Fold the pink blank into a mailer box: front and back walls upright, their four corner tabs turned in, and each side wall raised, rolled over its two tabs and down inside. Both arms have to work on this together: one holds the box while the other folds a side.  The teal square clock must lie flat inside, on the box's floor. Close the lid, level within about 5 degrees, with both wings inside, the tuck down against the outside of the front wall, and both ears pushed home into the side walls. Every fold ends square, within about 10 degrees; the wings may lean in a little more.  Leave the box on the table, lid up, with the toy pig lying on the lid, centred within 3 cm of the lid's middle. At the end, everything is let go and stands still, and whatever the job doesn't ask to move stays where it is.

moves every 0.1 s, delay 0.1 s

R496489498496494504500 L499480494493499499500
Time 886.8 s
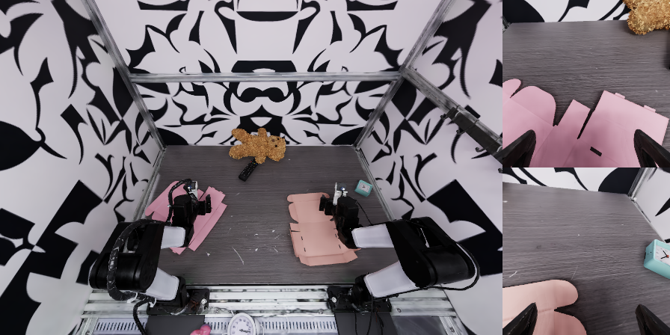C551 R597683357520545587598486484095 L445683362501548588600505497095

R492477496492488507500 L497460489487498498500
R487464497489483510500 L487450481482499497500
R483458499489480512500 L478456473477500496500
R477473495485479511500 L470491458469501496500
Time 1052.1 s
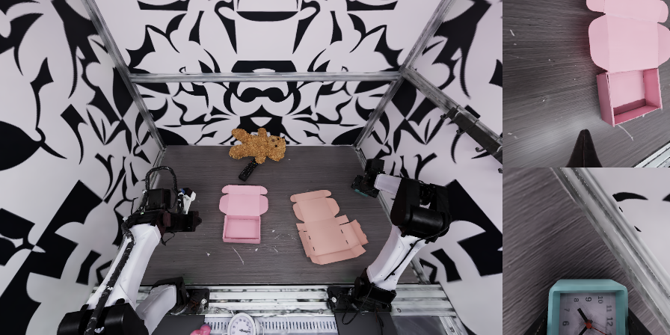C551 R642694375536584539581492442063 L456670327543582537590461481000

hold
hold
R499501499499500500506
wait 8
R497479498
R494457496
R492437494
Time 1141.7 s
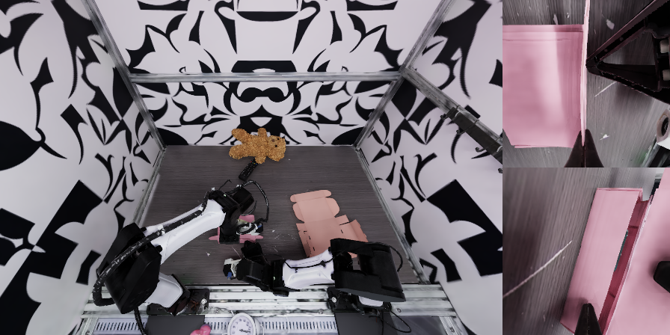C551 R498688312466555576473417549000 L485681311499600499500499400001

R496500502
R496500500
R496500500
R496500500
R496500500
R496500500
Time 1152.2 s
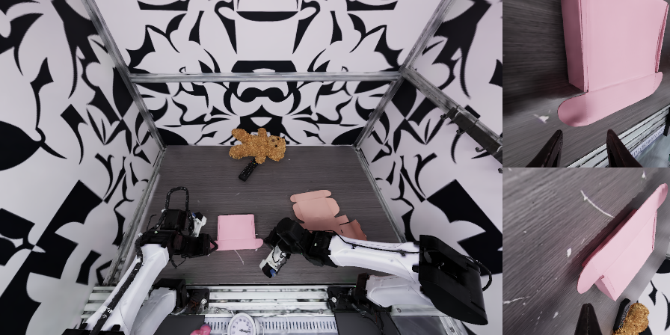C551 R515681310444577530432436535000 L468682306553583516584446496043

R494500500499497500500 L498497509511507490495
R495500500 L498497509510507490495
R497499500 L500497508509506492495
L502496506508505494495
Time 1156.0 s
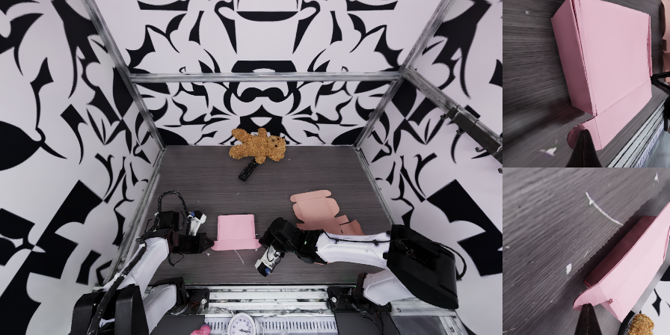C551 R511688312444578528430437534000 L468687310565573521576437482000

R496510497 L506512496
R496507496 L504511496
R497504496 L501509497
R498502496 L499508498
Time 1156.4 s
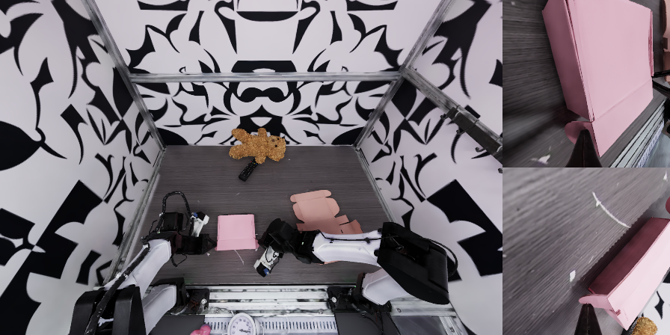C551 R510690312444578528430438534000 L470688310566573520576437482000

R499501497 L499507497
R499502497 L499508496
R499502496 L499508495
R500503497 L499507495
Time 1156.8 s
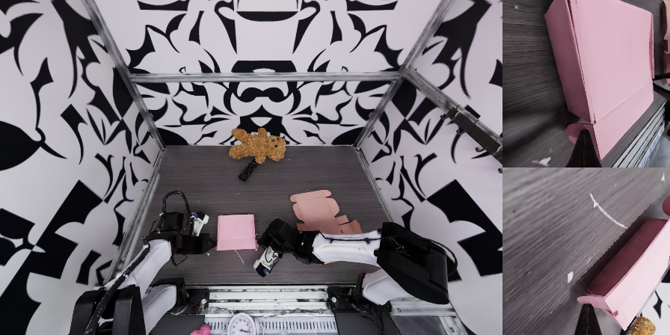C551 R510690312443578528430437534000 L470689310565573521576437483000

R502504497 L499505496
R503504498 L500502498
R502502499
hold
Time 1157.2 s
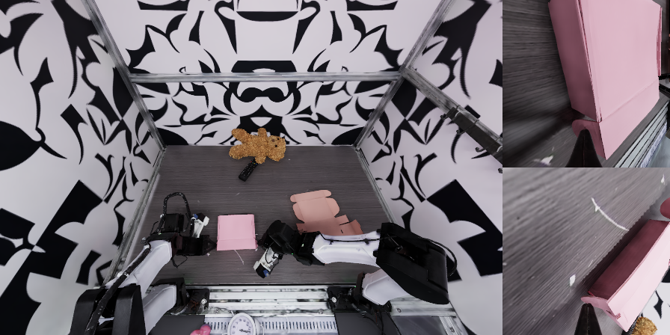C551 R510690312443577528431437534000 L470690309564574520577438484000

hold
hold
R497501500 L502500500
R494501499 L505501500
R494501500 L505501501
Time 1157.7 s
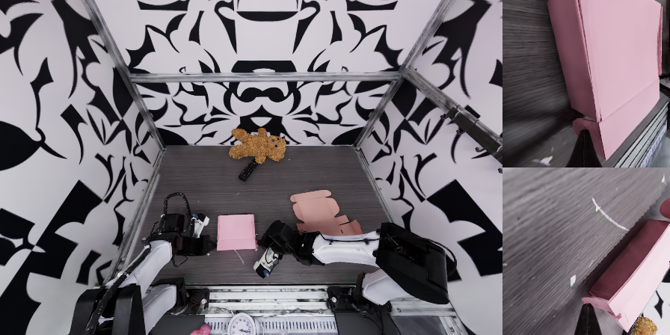C551 R510691311444578528430437535000 L470690309564574519577438484000

R494498501 L503500501
R494494503 L500499503
R494493504 L499499503
R494493503 L500499502
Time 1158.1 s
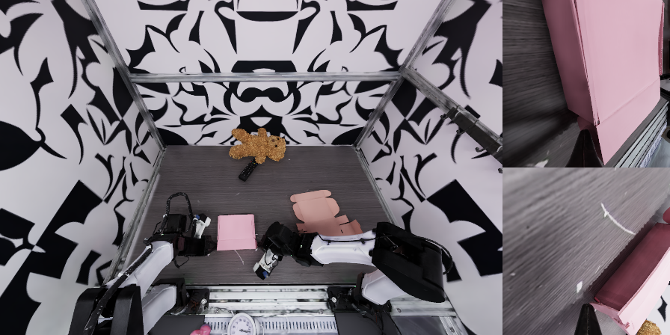C551 R510692311444579527430438535000 L471691309564574519577438484000

R494493503 L500499502
R494493503
R495494503
R497496502
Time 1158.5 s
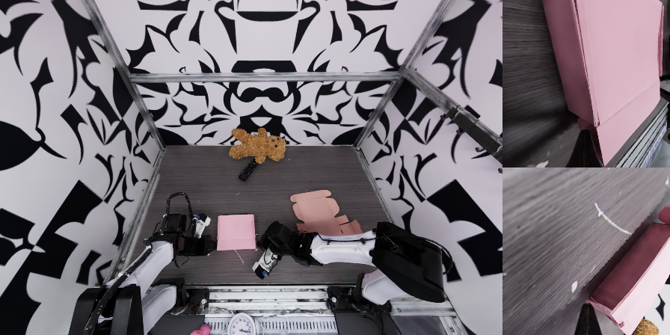C551 R509691311444578528430437535000 L471691309564574519577438484000

hold
hold
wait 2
R499500500
R498500500
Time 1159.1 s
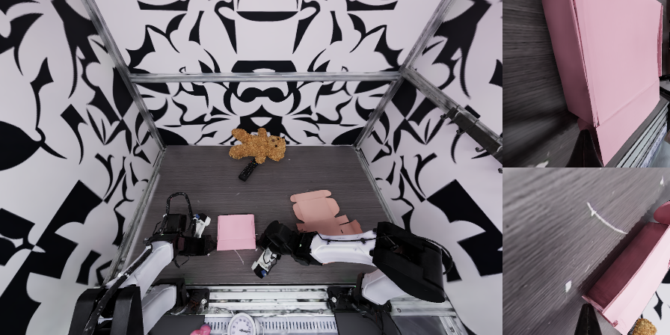C551 R508691311443577528431437535000 L471691309564574519577438484000

hold
R500502499
R501503498
R502504498
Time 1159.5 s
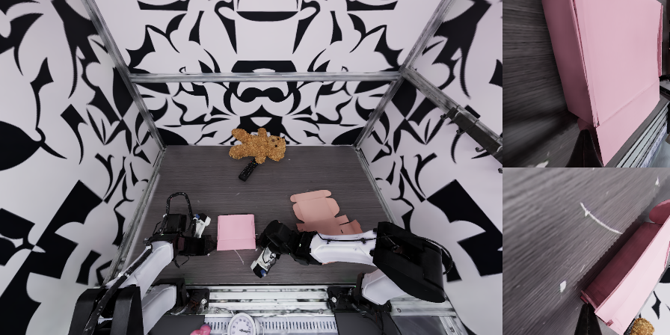C551 R507690312443577528431436534000 L471691309564574519577438484000

R502503499
R502503499
R502502499
R502502499
R502502500
R501502499
R501502499
R501502499
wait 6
R504501500 L497500500
R506501500 L494500500
R507501500 L493500499
R506500500 L495500499
R504498500 L498499497
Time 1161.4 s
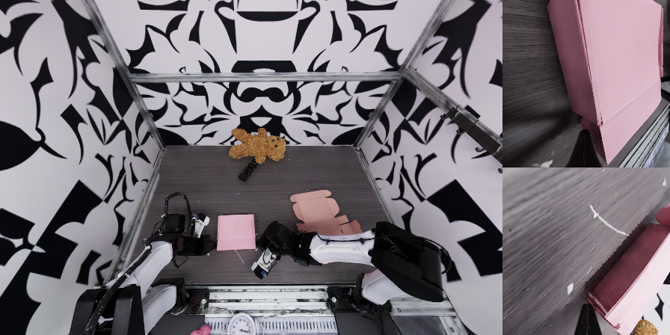C551 R508692311444578528430437535000 L470691310564574521577439483000

R502497501 L499499497
R502496501 L499499498
R502496501
R502496501
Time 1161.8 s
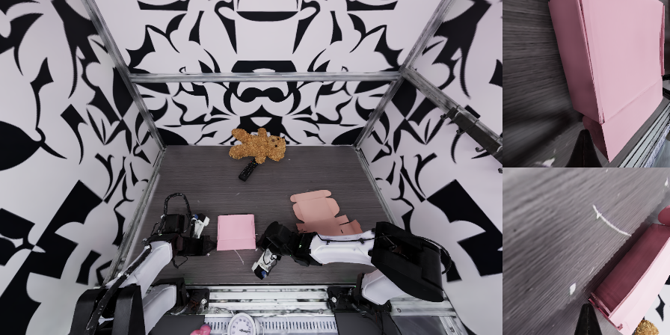C551 R509692311444578527430438535000 L470691309564574520577439483000

R502496501
R501496501 L501497500
R500496500 L501497501
R499498499 L501498501
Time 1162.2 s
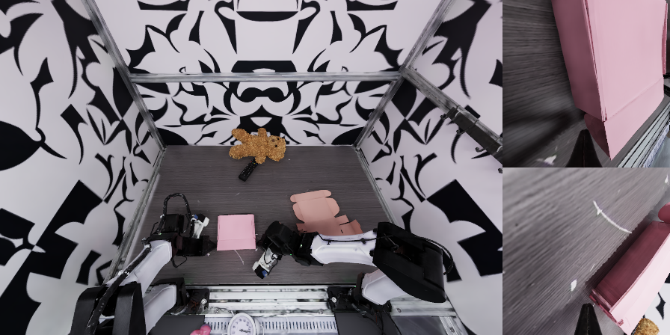C551 R509691311444578528431437535000 L469691309564575519577439484000

hold
hold
hold
hold
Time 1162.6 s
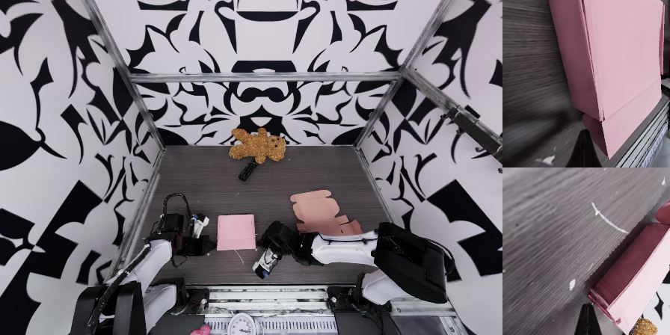C551 R509691311443578528431437535000 L469691309564574519577438483000

R507496495
R515493490
R514491487502507502500
R508492487504515504500
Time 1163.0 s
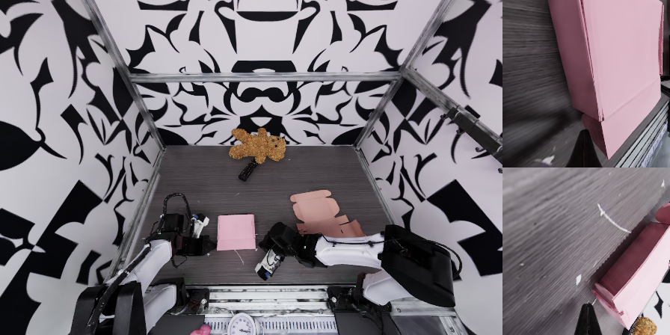C551 R512690309443577528431436534000 L470691309564574519576438483000

R503496489505522505500
R501495493506528507500
R500490500507532509500
R499486503508534511500
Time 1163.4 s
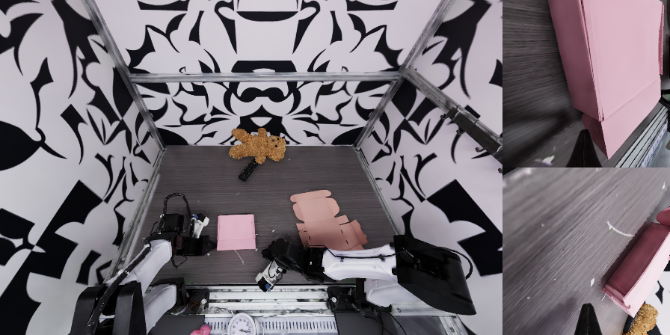C551 R514690302446575538436434540000 L470691309564574519576438483000

R498486505509535512500
R498488506509535511500
R497491508509536510500
R495489509509536509500
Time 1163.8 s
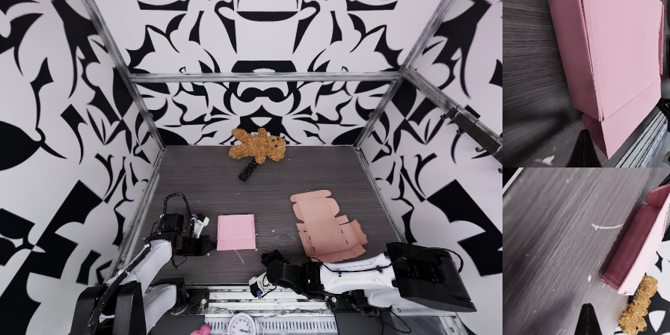C551 R513688299455568558454427550000 L470691309564574519576438483000

R495490509509536508500
R498492509509535507500
R501494508510535505500
R503496507511534504500
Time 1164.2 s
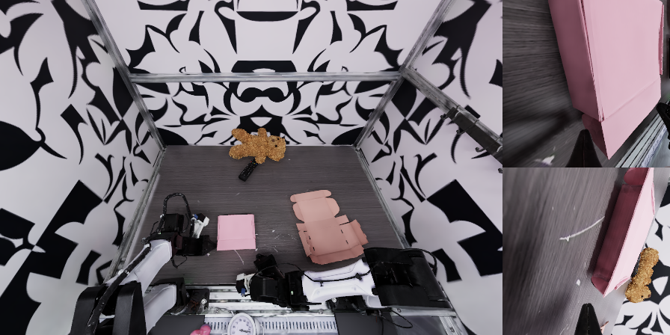C551 R509686299468563571472422556000 L470691309564574519576438483000

R504496505511534503500
R506496504512533503500
R511495505507537520514
R515495505504540537512
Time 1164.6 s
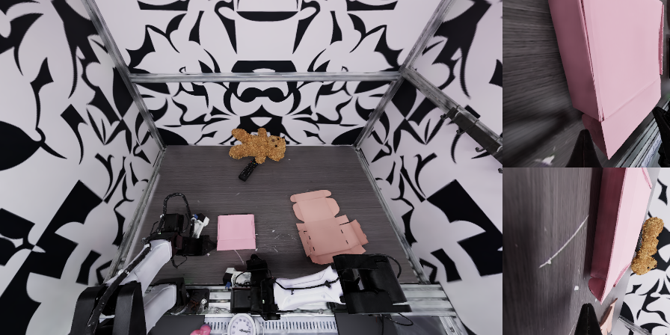C551 R505687298489558581499419558004 L470691309564574519576438483000

R517494505503542551508
R510493505502543560500
R504494504502544564500
R502494503502544567500
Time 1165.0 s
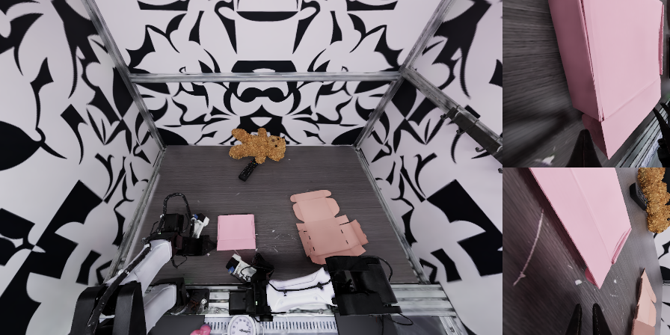C551 R509687299494557582560436549013 L470691309564574519576438483000

R501494503502544567500
R500494503502544568500
R500497505504533549500
R499499507505521531500
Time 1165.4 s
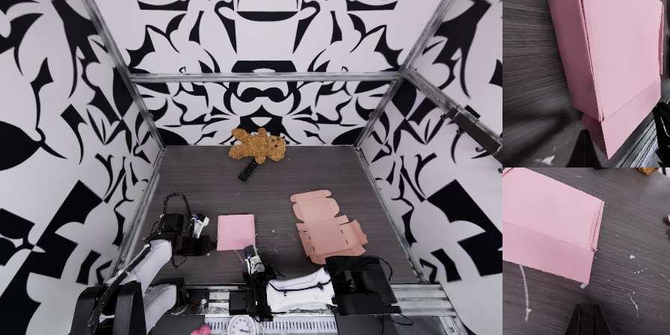C551 R510687298494556582596482520013 L470691309564574519576438483000

R498502508506511515500
R498504509507506506500
R499506509507503502500
R501507511507503500500
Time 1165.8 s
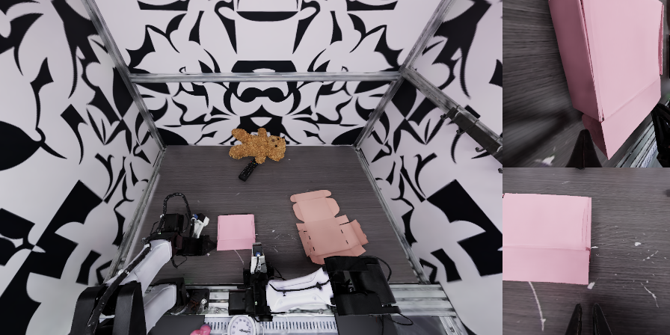C551 R508689298492556583600502508013 L470691309564574519576438483000

R502505510507502499500
R504504508507502497500
R505503507507501496500
R506502506507501495500
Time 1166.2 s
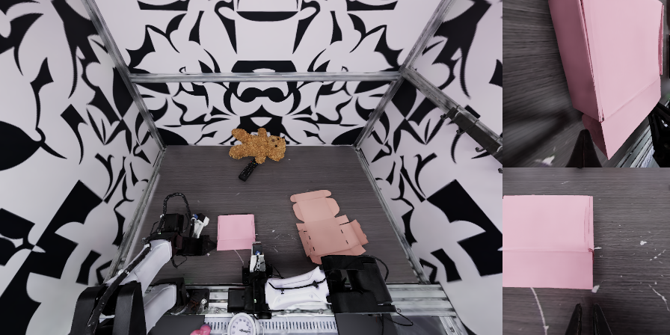C551 R507690299492556583600505507013 L470691309564574519576438483000

R506501506507501495500
R506501506507501495500
R506501506507501496500
R504498504506501497500
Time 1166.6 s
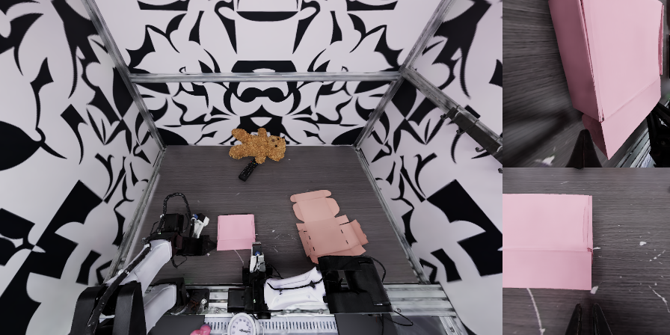C551 R508691300493553584600502507013 L470691309564574519576438483000

R502497503504500499500
R501497502
hold
hold
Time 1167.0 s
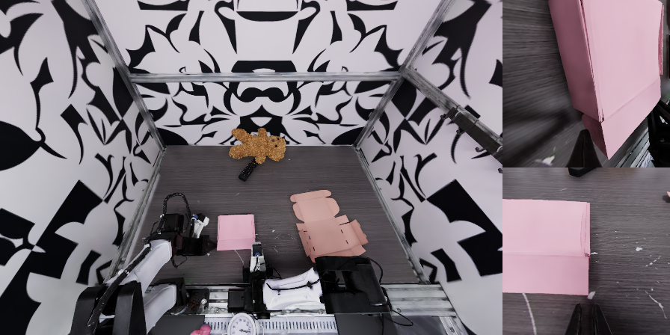C551 R508690301494550586600501506013 L470691309564574519576438483000

hold
hold
hold
hold
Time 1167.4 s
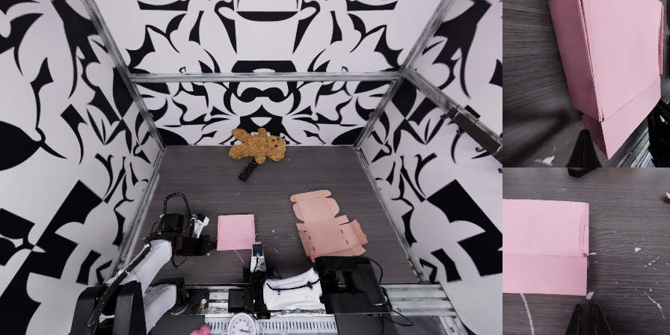C551 R509690301494550586600501506013 L470691309564574519576438483000

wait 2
R499506498502501501506
R498512498503501502506
R498513498504501502500
R499511499503501501500
R499506499
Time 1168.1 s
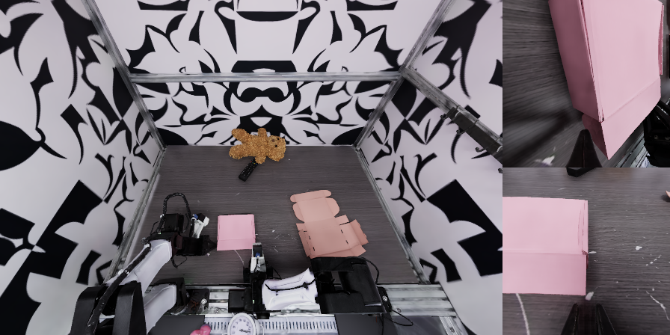C551 R509693301495548587600500505018 L470691309564574519576438483000

R499503502
R499504505
R499504505
R499503506
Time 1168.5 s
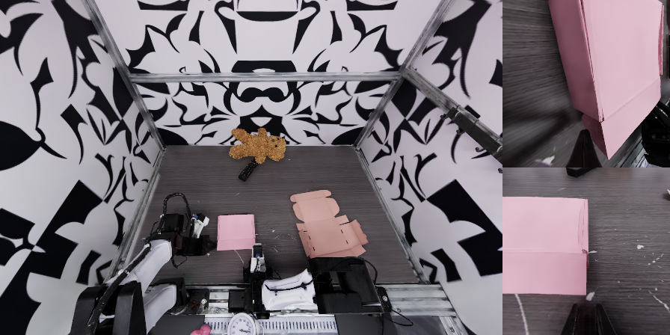C551 R509693302494548588600502505018 L470691309564574519576438483000

R499502508
R499502507
R498501507
R497500508
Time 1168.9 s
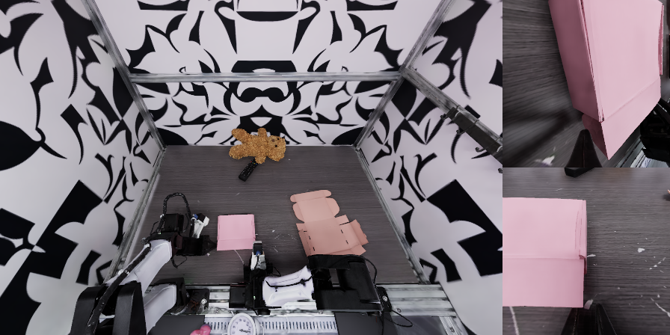C551 R509694304495548588600502505018 L470691309564574519576438483000

R497500507
R498500505
R497499502
R497499500501499501495
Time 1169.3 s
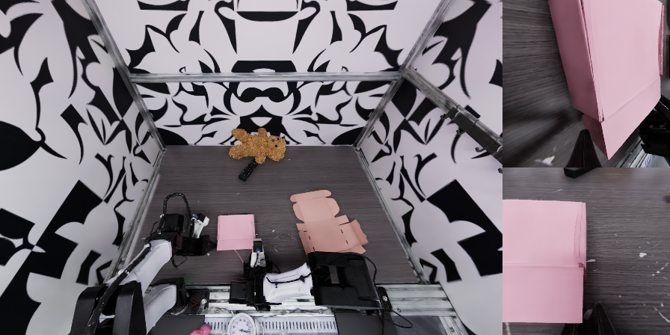C551 R509694306495547588600501505018 L470691309564574519576438483000

R497499500501500501495
R498499500
R498498500
R498499500
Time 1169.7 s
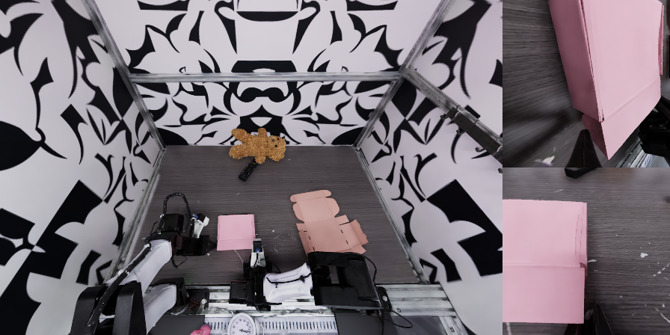C551 R509694306495547588600501505014 L470691309564574519576438483000

R498499500
R498499499500500501495
R498499499500500501495
hold
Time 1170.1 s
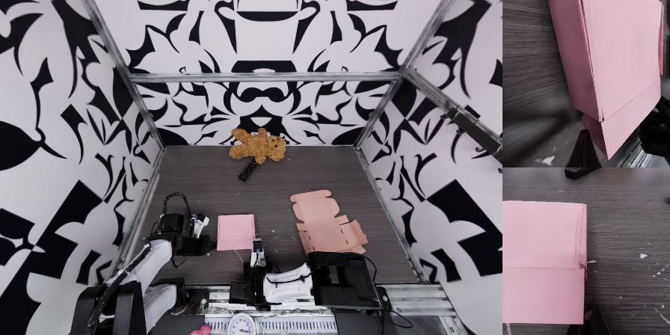C551 R509694306495547588600501505009 L470691309564574519576438483000

hold
hold
hold
R499500500500500501495
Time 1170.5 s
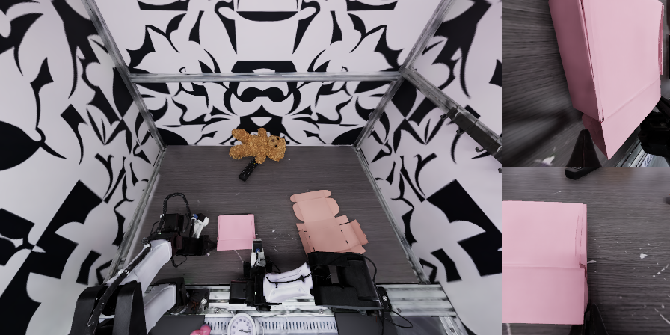C551 R509694306495547588600501505007 L470691309564574519576438483000

R499500500500500501495
hold
hold
hold
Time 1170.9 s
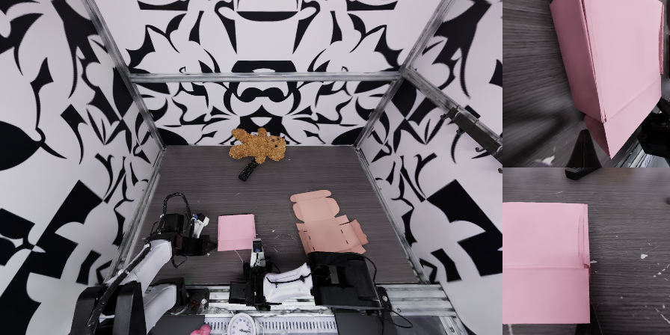C551 R508694306495547588600502505000 L470691309564574519576438483000

hold
hold
hold
hold
hold
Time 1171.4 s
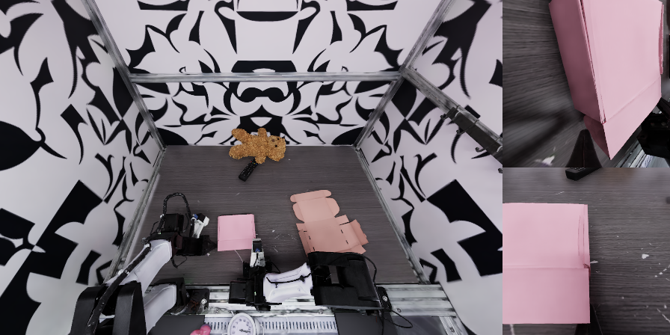C551 R508694306494547588600502505000 L470691309564574519576438483000

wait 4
R501501500500500498500
hold
R501500500500500497500
R502500500500500496500
R501500500500500497500
hold
R501502500500500498509
R501502500500500498509
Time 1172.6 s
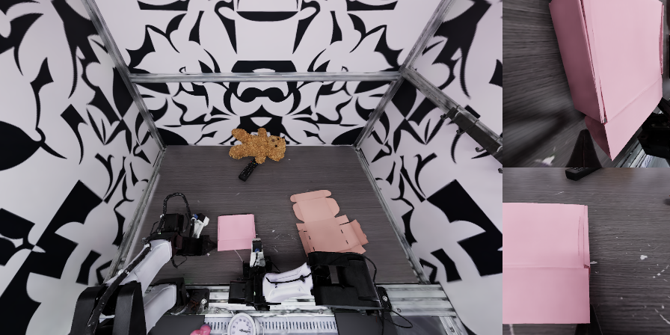C551 R508693306495547588600500505001 L470691309564574519576438483000

R500502500500500499507
hold
hold
hold
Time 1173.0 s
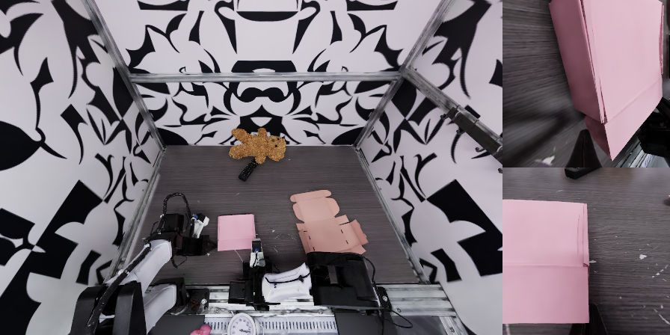C551 R509694306496547588600499505007 L470691309564574519576438483000

R500499500500500500507
R500500500500500500506
hold
hold
hold
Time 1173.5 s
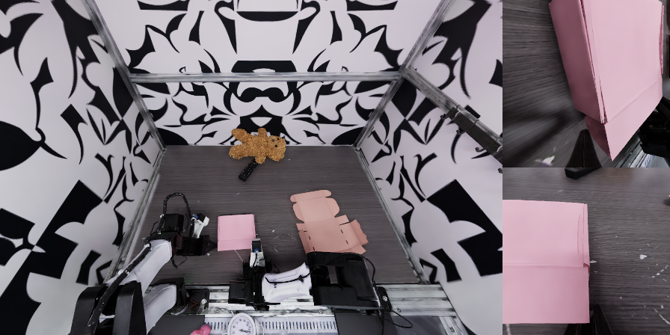C551 R509694306496547588600499505013 L470691309564574519576438483000

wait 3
R500499493500500501500
R500499486500500502500
R500497480
R500496476500500502500
R498486478500501501495
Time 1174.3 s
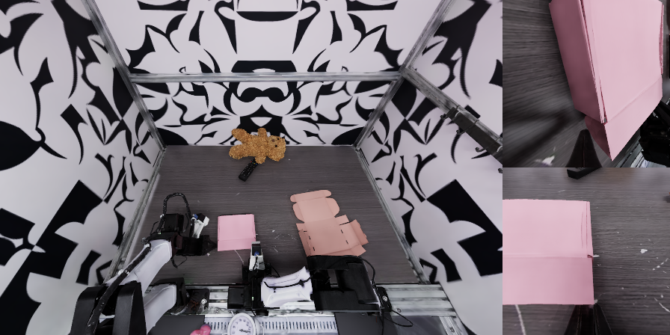C551 R507693302494547588600502506013 L470691309564574519576438483000

R496477481500501500495
R498481489502491479495
R504489494503480458495
R509496498504470439495
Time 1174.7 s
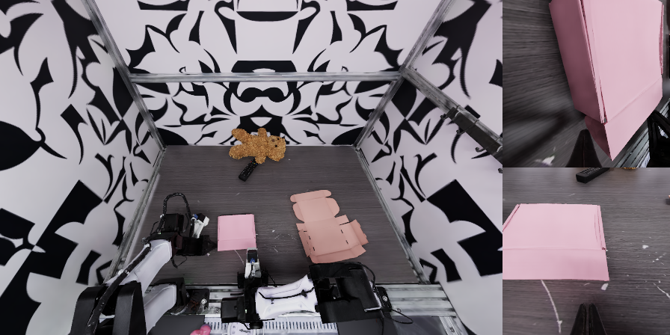C551 R504688297493547588600498509003 L470691309564574519576438483000

R507498499505465430500
R505498499505462427500
R503498499505461425500
R496496499504465439508
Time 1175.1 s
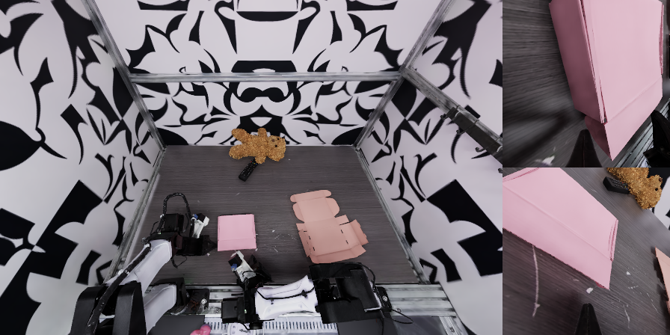C551 R505687297495548588573442536000 L470691309564574519576438483000

R490494500503469454500
R484492501501473467500
R481490502500475475500
R479487501499476479500
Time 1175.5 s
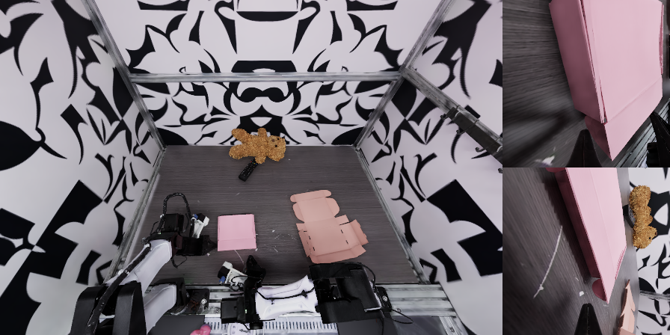C551 R502687297492548587524416548000 L470691309564574519576438483000

R477486502498476482500
R475489503496476484500
R476492503495477486500
R479494501494482490500
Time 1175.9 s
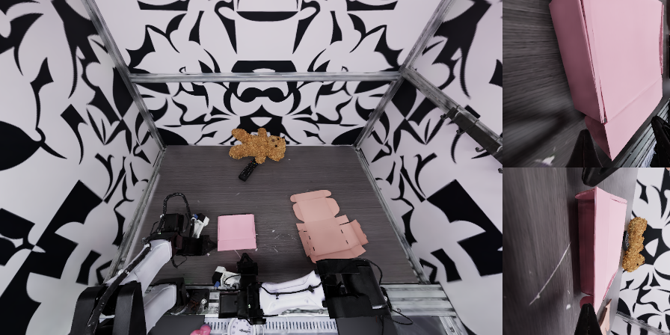C551 R496684299485550585497414550000 L470691309564574519576438483000

R481495501494485495500
R483495500493487498500
R483494501493488501500
R484493501493490502500
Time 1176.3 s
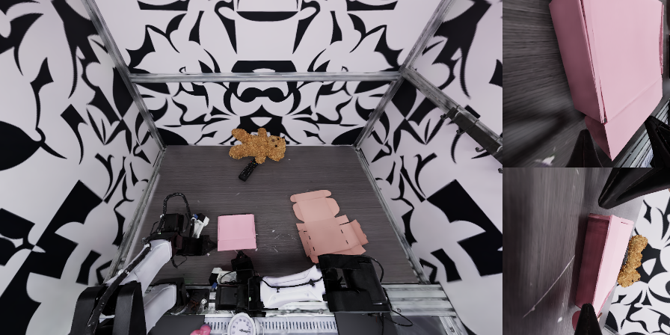C551 R492685301481554582482416552000 L470691309564574519576438483000

R485493501494490503500
R485493500494491503500
R485492501494491504500
R488492499494492505500
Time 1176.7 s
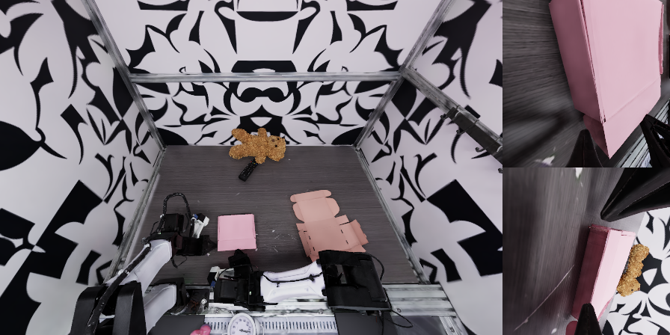C551 R490685303477558579476418553000 L470691309564574519576438483000

R489491498495494505500
R491490497496495506500
R492490496496496506500
R493490497496496506500
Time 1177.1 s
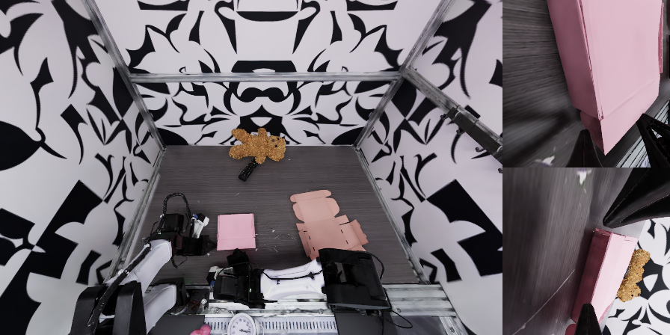C551 R488686303476559577474420553000 L470691309564574519576438483000

R493490497496497506500
R494491497497498505500
R496494498498498504500
R498499498
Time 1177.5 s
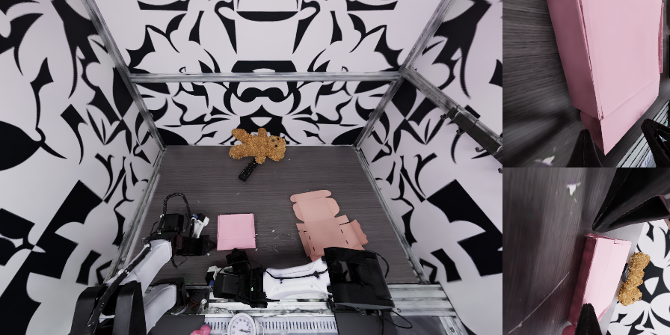C551 R487683303471560575476420555000 L470691309564574519576438483000

hold
hold
hold
hold
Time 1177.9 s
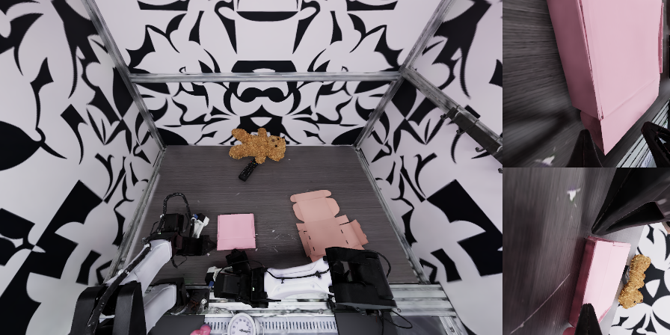C551 R486683302470560574477420556000 L470690309564574519576438483000

L495489504500499500500
L491478509500498500500
L498470518
L509469521500500501500
L513478514
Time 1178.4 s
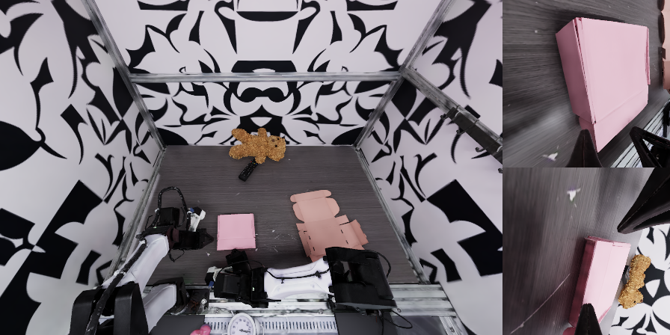C551 R486683302470560574477420556000 L468684315564574523577439484000

L520491516496499503500
L523502521495497506500
L525504525496496507500
L518507529500495506500
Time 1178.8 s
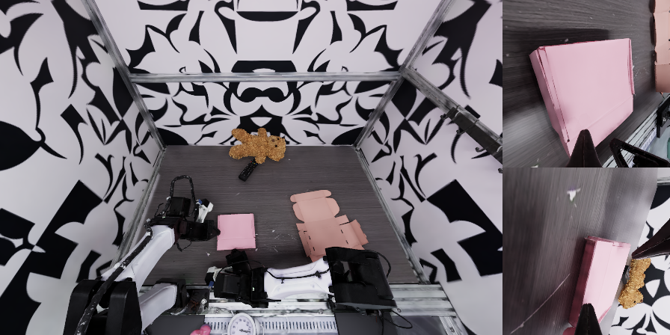C551 R486683302470560574477420556000 L476681320562577517579440484000

L512510528503494505500
R501499505499500499500 L507511520503495504500
R501499509498500498500 L504509514503496503500
R501498513497499497500 L501506510504497502500
